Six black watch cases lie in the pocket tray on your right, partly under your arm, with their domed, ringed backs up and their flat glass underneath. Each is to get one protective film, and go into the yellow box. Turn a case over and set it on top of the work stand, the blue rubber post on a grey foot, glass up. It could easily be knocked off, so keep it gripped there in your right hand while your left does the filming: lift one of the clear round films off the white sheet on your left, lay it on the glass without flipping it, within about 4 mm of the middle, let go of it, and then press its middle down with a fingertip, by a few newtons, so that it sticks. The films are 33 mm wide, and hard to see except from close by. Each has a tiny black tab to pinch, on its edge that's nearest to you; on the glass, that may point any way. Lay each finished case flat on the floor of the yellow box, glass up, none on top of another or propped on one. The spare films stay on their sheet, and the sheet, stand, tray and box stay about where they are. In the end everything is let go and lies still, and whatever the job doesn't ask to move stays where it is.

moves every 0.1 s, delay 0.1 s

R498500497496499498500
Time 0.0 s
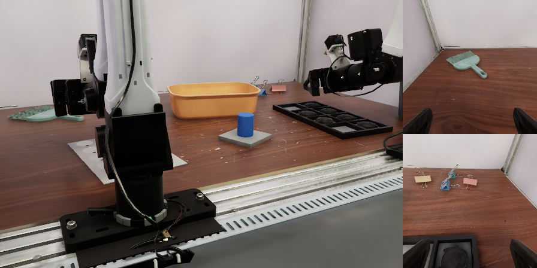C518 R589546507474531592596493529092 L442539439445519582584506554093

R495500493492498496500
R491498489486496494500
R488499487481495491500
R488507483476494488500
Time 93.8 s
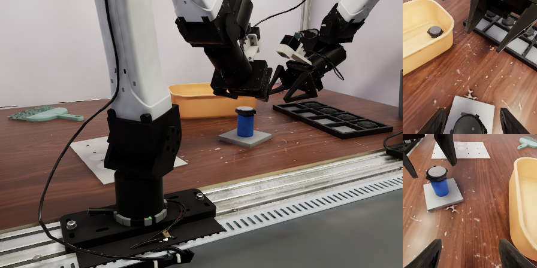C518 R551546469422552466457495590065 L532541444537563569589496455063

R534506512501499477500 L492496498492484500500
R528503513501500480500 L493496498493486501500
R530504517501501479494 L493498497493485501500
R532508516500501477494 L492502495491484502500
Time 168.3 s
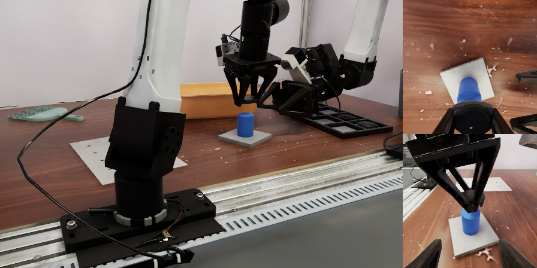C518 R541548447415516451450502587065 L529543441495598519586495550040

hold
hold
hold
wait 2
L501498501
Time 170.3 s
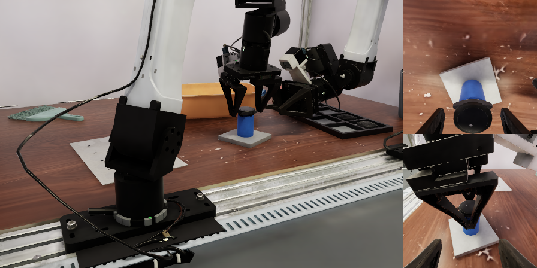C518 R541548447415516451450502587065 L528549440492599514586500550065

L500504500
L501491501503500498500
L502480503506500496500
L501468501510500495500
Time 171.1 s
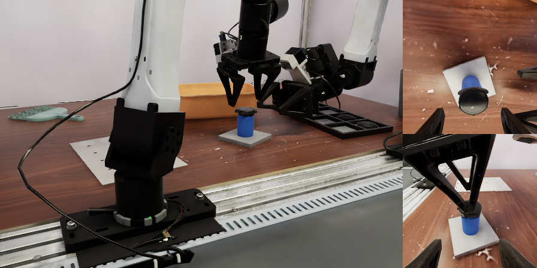C518 R541548447414516451450502587065 L527542438495597524586492550065

L472495477516497504500
L473496481518496504500
L473495481518496504500
L472494480519496504494
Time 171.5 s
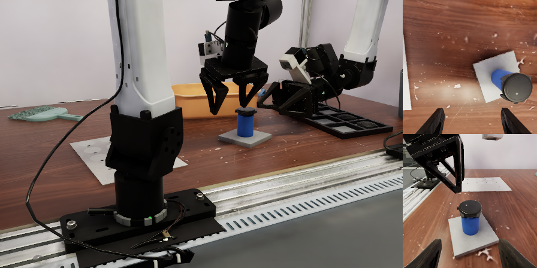C518 R541548447414516451450502587065 L517543426489594534586492550065

L470495480519495505494
L470496480519495505488
R494501496 L469497479518495505488
R488502493 L468497479518494505488
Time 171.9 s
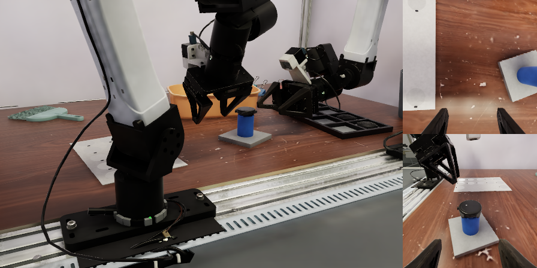C518 R541548447414516451451502587065 L507545416483587546585490551053

R484502491 L468498478518494505488
R479501487 L470507480518494506488
R477499489 L473514483517494506488
R478498491502501502500 L475517486515494506488
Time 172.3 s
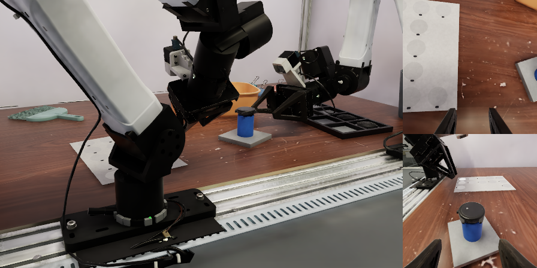C518 R537550443415517450450504586065 L499547408478578558585486551035

R483496495502502502500 L482509494513494503488
R486496497502502502500 L490506500512495501488
R488497496 L495507504510496500493
R489499495 L498509504509497500500
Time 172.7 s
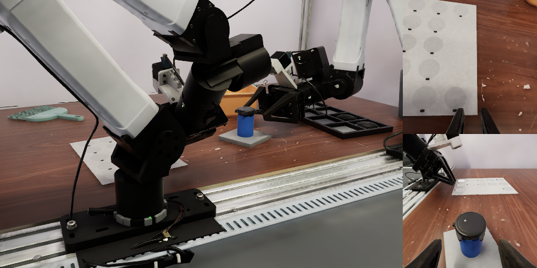C518 R532549441415517451450502587065 L494553404473572564584485552018

R491500495 L498508504508497499500
R492499496 L500506504507498499500
R494499497 L501502505506498499500
R493498496 L501499504505499499500
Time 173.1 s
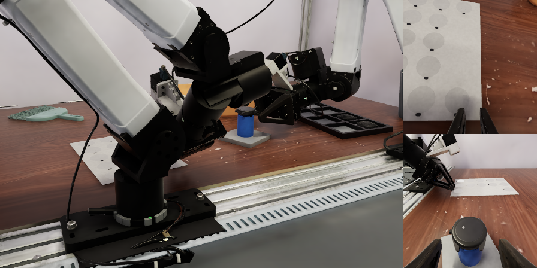C518 R530550440415518451451503587065 L493557404471569566583484553017

R492499495 L500497504505499499500
R491500494 L499496503504500499500
R491500495 L499497502503500500500
R494499497 L499497502
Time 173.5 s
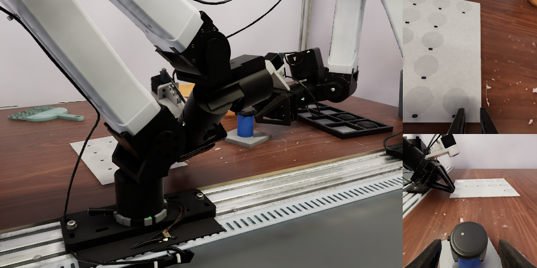C518 R528550439415518451451502587065 L493558404471568567583483554017

R496498498 L499497502
R498498498 L499498501
R498498498
R498498497
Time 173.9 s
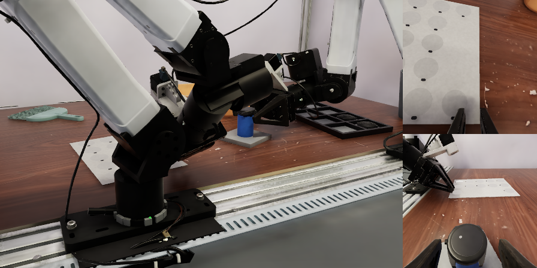C518 R527550439414518452451503587065 L493557405470567569582481554017

R499498497
R499498497
hold
hold
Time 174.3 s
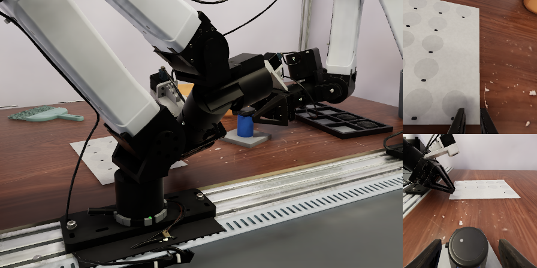C518 R526550439414517451451501587065 L493557405470566569582481554017

hold
hold
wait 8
R500501500499500500494 L501500498
R500501500500500500494 L502500496500501499500
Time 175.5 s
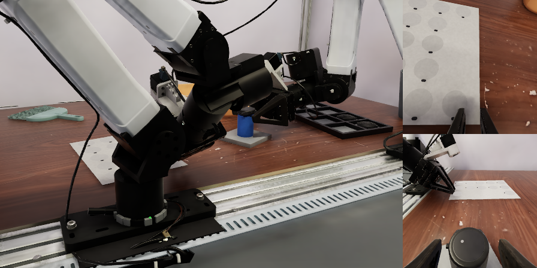C518 R526550438414517451451501587065 L493557405470566569583482553017

R500501500500500500488 L502499495500502498500
R500499500500500501488 L501498495
R500498500500500501488 L499499496
R500499500500500500488 L498501497
